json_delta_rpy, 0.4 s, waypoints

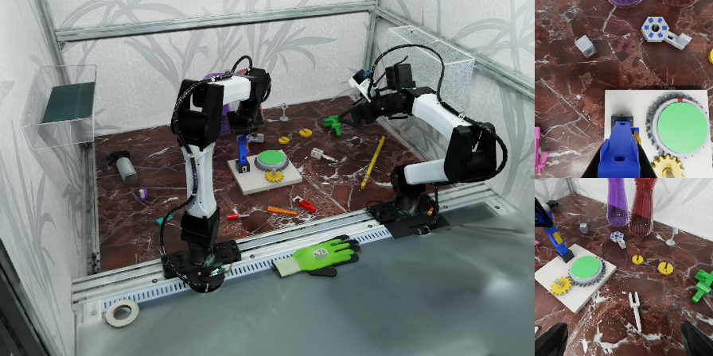R 246 -225 221, 72 52 -46, 59 -81 0, 93. L 340 93 156, 53 2 -85, 2 -100 -1, 22. Camera -805 397 861, 76 -26 -60, -32 -95 0

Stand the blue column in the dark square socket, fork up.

{"right": {"position": {"x": 0.0, "y": 0.0, "z": -0.2}, "grip": 1.00}, "left": {"position": {"x": -0.1, "y": 0.3, "z": -7.2}, "rotation": {"roll": 0.0, "pitch": 0.2, "yaw": 0.1}, "grip": 0.00}}
